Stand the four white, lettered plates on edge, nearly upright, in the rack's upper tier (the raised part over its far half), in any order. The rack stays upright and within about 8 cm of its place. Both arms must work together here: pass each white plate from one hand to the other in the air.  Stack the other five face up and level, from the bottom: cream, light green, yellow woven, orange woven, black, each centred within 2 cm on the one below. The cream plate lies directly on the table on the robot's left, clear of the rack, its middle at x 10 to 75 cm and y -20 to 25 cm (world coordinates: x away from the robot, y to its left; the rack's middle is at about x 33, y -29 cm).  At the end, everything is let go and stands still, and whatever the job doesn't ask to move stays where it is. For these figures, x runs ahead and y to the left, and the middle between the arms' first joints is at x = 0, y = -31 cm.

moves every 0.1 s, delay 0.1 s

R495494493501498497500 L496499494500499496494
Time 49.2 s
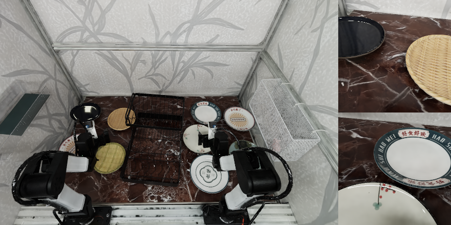C551 R557707378494540591599494509095 L402705374488538592599494515095

R489488486501495494500 L492499489499498493494
R482480477502492490489 L487498482499496488489
R479474472504490487489 L484496478499495485492
R482480473503492486494 L488497480499496486500
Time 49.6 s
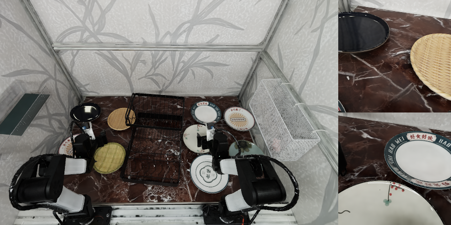C551 R552702374490539592598490515088 L400704371487539591598489518084

R484486471501492484492 L490501479498496485491
R484489469500492483492 L490503478498497483491
R486490471500492484495 L490504478498497484495
R486489470501492483492 L490503477498496483491
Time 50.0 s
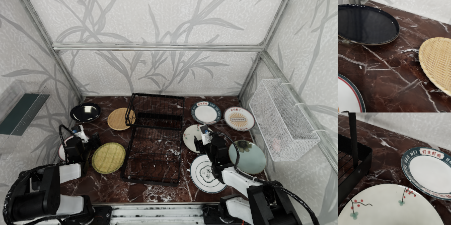C551 R545694365484534592594476525078 L395703365487540591594476524074

R485492469500491482492 L492503476498497482491
R488496473500493484495 L494503478498497484495
R487494473500492483492 L493504477498497482491
R486494473500492481492 L494505475497497481491
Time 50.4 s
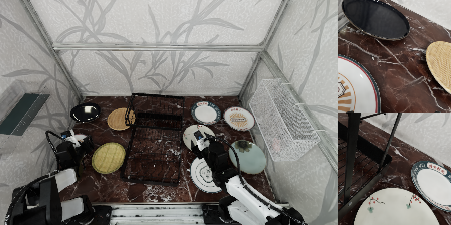C551 R539687357477532592586463534069 L391702359488541590588463529064

R488494477501493484495 L495506478497497483495
R487486479503492483492 L497506477498497482491
R485479479504492483492 L497508475498497481491
R486479484504493486500 L498508478497497483495
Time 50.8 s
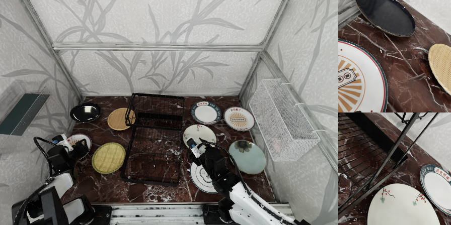C551 R533686349472536589575450544058 L388701353489543589580451534051

R486475482506492486492 L498506477498497482492
R487477480506492483493 L499506476498497481492
R489481483505493486500 L498505480499497484495
R488477481505492486492 L501506479499497483491
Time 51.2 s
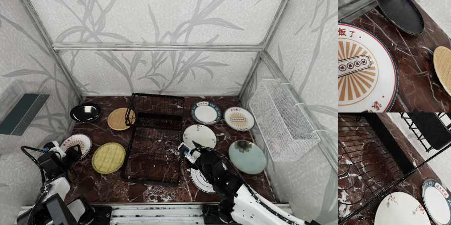C551 R526680342465536587560438550049 L384701346489545588570440540041

R489476480506492484492 L501507477499497480491
R491478484505494488500 L501506480499498483495
R490477481506492487494 L502507480499498482500
R490477479507492485494 L503507480499498481500
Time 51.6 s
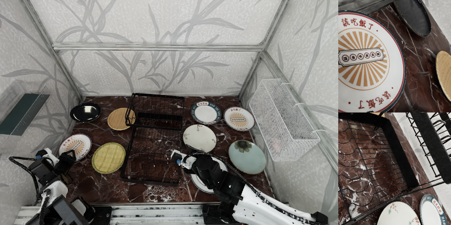C551 R520674335459537583546429554041 L382702340490547587558431544033

R492479483506493488500 L502503484500498485500
R491477481507492487500 L501501485501497484500
R492479480507492485500 L499499485502497482500
R493482483506493488500 L497497488502497486500
